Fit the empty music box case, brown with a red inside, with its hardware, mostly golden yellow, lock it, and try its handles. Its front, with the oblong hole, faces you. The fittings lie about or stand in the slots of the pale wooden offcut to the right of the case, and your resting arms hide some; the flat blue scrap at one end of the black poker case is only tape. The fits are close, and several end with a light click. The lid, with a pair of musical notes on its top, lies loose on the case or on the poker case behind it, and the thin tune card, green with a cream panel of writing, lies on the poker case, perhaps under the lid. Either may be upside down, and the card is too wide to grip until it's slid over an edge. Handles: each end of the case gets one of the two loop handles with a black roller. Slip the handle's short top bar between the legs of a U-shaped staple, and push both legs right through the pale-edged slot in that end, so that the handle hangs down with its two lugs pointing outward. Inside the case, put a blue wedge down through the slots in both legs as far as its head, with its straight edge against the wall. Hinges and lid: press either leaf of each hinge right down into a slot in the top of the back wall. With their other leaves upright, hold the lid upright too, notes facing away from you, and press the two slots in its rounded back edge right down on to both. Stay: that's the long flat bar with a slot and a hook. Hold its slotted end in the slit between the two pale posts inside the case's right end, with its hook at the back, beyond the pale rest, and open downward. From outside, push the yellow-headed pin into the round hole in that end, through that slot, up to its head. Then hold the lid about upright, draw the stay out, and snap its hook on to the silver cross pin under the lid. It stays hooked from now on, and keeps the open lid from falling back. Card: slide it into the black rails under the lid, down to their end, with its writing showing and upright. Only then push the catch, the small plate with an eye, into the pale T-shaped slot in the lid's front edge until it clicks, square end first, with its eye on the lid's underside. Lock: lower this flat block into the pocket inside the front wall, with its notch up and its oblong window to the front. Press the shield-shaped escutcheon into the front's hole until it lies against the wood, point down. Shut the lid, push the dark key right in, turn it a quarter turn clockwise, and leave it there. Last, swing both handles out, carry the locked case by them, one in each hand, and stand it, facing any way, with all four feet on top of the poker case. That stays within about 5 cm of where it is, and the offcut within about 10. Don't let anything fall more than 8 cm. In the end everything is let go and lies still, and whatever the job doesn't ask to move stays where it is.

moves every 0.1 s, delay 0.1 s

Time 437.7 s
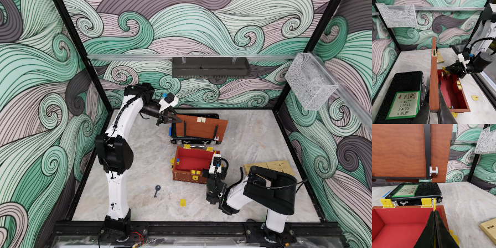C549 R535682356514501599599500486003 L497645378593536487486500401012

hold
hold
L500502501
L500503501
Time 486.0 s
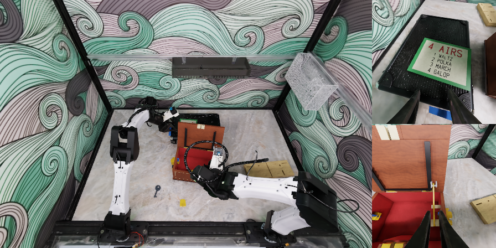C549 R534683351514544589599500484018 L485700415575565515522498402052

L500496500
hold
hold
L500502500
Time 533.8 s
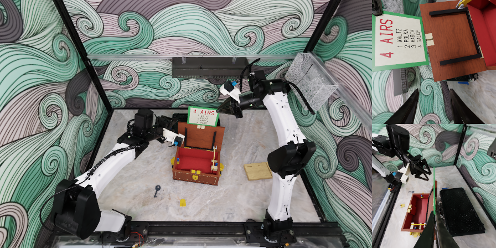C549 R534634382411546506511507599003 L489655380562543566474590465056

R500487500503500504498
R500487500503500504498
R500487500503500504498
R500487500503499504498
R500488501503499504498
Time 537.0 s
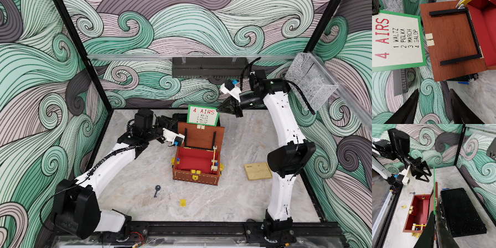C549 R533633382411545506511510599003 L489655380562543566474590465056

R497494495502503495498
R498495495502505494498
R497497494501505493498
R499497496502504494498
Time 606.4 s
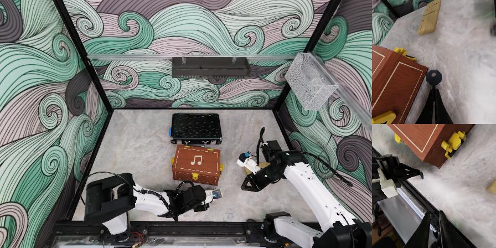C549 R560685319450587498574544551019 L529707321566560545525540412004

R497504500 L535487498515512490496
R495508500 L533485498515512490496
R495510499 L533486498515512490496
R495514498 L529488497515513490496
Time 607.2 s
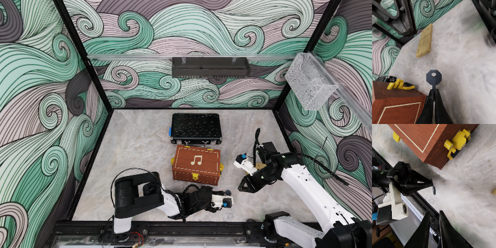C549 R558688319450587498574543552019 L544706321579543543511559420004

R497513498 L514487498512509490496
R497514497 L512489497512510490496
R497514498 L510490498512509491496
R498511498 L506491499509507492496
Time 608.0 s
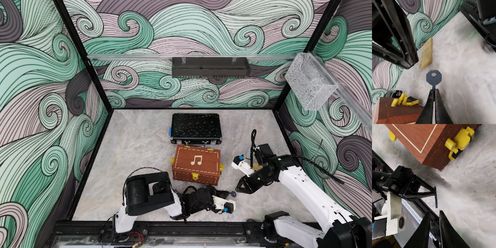C549 R556691320450587499574543551019 L549704320587531538507569428004

R501507496 L500497500501501496496
R501506496
R501503498 L498501499
L498501499
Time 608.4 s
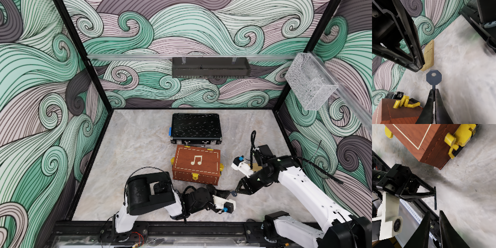C549 R556692319450587498574544551019 L549703320589527538508570429004

L498502499
L499502500
L499502500
L499502500
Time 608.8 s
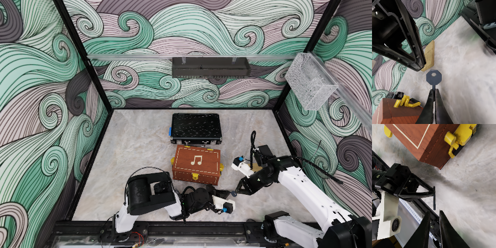C549 R556692319450587498574544550019 L549702320589526537509570429004

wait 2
R498504500
R496508500501499500500
R494510500
R494510501
R494507503
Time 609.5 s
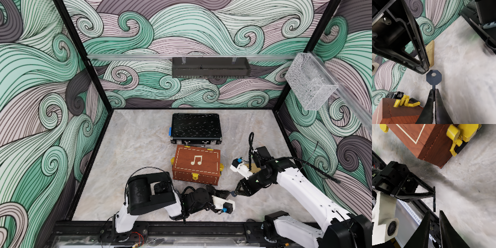C549 R555695318451587497574544551019 L549703320589527537509570429004

R495507503
R494507503502500500500
R494508503
R496505503
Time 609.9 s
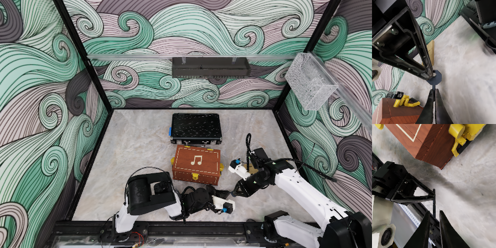C549 R554697318451587497574543552019 L549703320589527537509570429004

R498503503
R499501503
hold
hold
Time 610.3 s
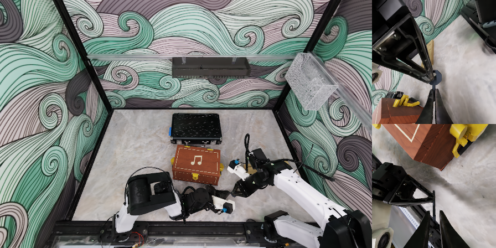C549 R553698319451587498574543553019 L549703320589527537508570429004

hold
hold
hold
R499500500500500500481
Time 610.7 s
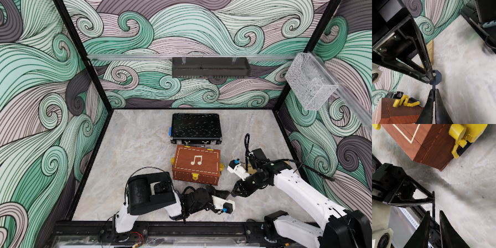C549 R553698319451587498574543553019 L549703320589527537508570429004

R499499499500500500481
R500500499500500500494
hold
hold
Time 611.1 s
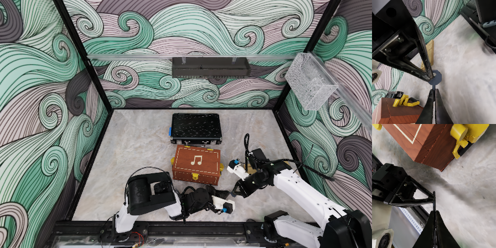C549 R553698319451587498573543553005 L549703320589527537508570429004

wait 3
L500499500500500500516
L500499500500500500516
L492497496500501500513
L486495492
R499498500 L483492490
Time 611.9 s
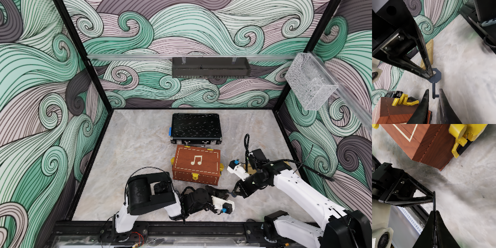C549 R553699319451587498574542552005 L547704320588529537507570429019

L491487493
L495485494501501497500
L495487495501501497500
L493488494501501497500
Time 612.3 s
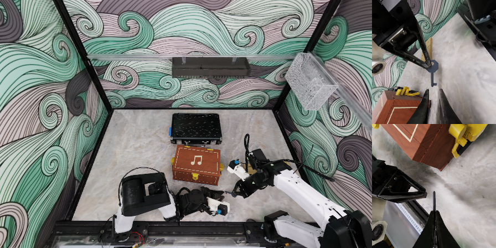C549 R553699319451587499574542552005 L543704318588530537506570428019

L494489494501500497500
R499499501 L495488494501500497500
R499499501 L495487493501501497500
R499499501 L496486493501501496500
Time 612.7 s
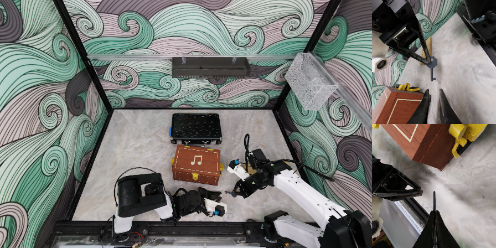C549 R553699319451587499574542552005 L540703317588531537506570428019

L498488495501501497500
L501491496501501497500
L502491496501501497500
L502491496501501497500
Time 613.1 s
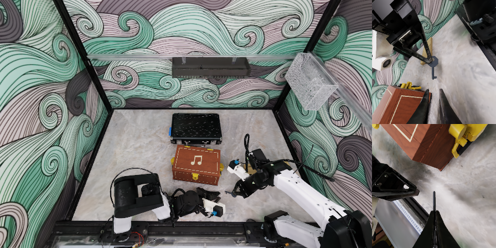C549 R553698319451587499574542552005 L538702317588530537506570429019

L502491496501501497500
L502492497501500497500
L502494499
L501497500
hold
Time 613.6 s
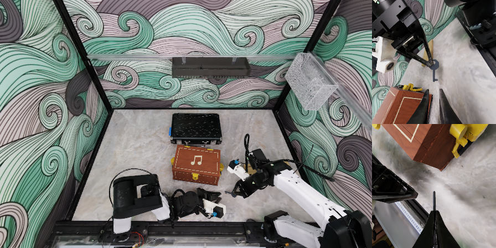C549 R553698319451587498574543552005 L539700316589528537508570429019

hold
hold
hold
R499497499498502495496 L486503504500503506500
R497494497495505489496 L471505507500505512500
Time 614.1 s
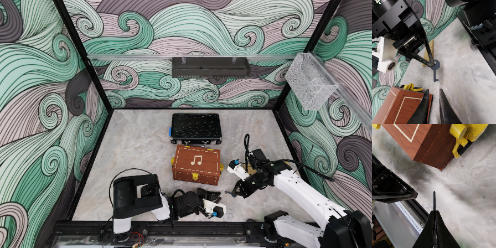C549 R553698319451587498574543552005 L539700316589527537508570429019

R498495497494507487496 L466508507500506515500
R499498493494510483496 L462514507499508517506
R501501490494513480496 L460525502496511520506
R501501490495513481496 L462529499495512520500
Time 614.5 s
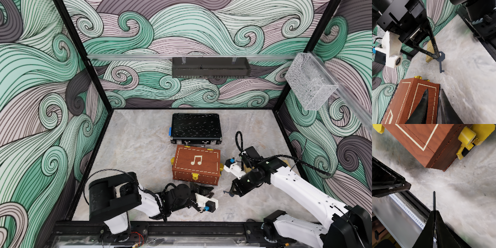C549 R549695317459591496578537549005 L529696320587533536503571430023

R499501490497516479496 L462528497494513517500
R496501488499519477496 L462527495492514515500
R489501485502520475496 L458528495490514513500
R486502486506522474496 L459524493489514510500
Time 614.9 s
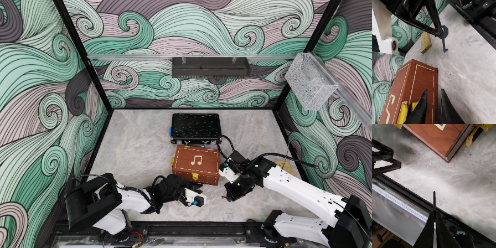C549 R544694312476597494587524542005 L517699324585544530491568427024

R485503491510524475496 L458522490488515506506
R484503495514525476496 L457522489487515503506
R493502502513522482496 L468518486488514502500
R492502505516520484496 L470515484488514497500
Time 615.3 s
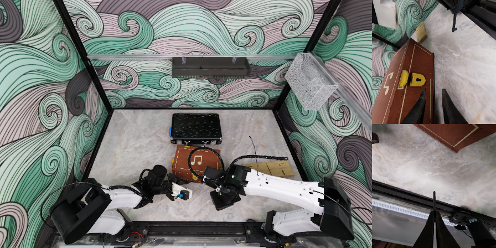C549 R535695305497600500595503531005 L503703329584549523486561422029

R492502507518518485496 L468512484489514493500
R490502507517514486496 L468511487489511492500
R486502510520514487496 L475510484490511492500
R485501514524515488496 L483507481492512491500
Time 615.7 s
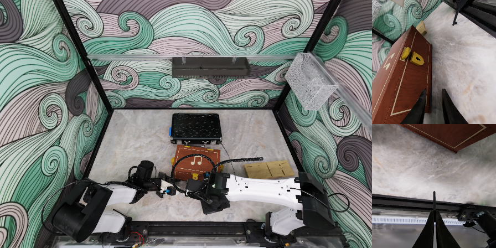C549 R528696304510599510598488518005 L492706331587546518487556418029

R480501518529514489496 L487506482493510491500
R480502521531513490496 L489505484493508492500
R484500527533512493496 L494503483493508494500
R485498531534511495496 L496502485494507495500
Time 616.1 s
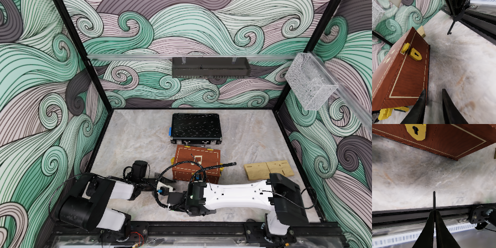C549 R518698306520594528598479504005 L488707330590542513486555417029

R488497532535508499496 L498502486494506496500
R488496532535506501496 L499502489494505496500
R490495530535504504496 L500502490494504497500
R487494529535503507496 L500502491494503497500
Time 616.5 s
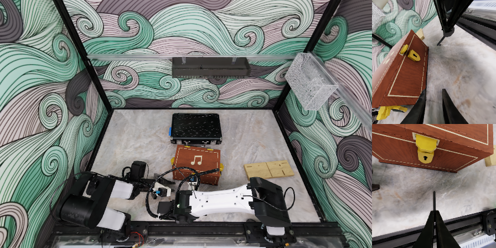C549 R513700312523584550597479490005 L487707328591540510485554417029

R488493525535501511496 L500501491495503497500
R492494522534500512496 L499501493495503498500
R498496521527499509496 L499501494497502499500
R499494521521499506496 L500500497
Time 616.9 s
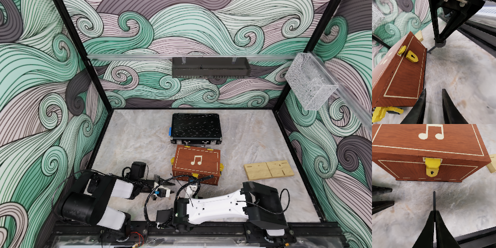C549 R510700316517571569598491485005 L487707326592539507484552416029

R500492521516500504496
R501491517513500503496
R504492517511500501496
R506492518510500500496 L500499502
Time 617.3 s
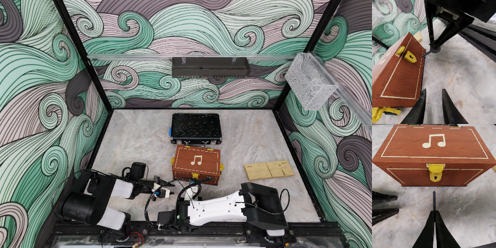C549 R508700319513565575599498485005 L487707326592538505484550415029

R507492519509499499496
R507491516509499498496
R506489512509499498496
R505488509508499498496
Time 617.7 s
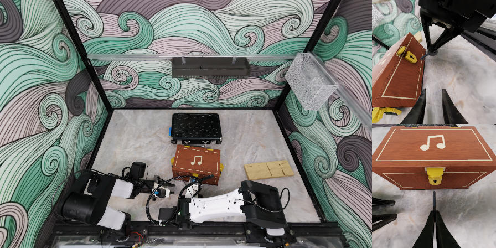C549 R509701322513565575599500483005 L487707326592538505484551415029

R505489509508499498496
R505489509508499498496
R505489509508499498496
R505490508507499498496
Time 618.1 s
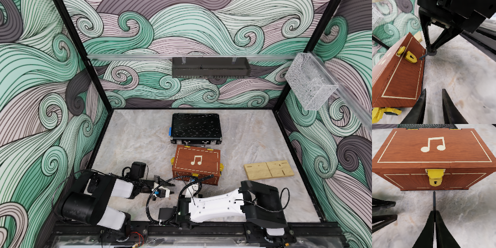C549 R509701322513563576599500484005 L487707326592538505484551415029

R504492506506499499496
R503495504504499499496
R502498502
hold
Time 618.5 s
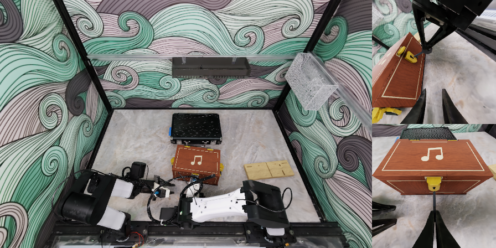C549 R510698324513559580599499485005 L487707326592538505484551415029

hold
hold
hold
R499498498
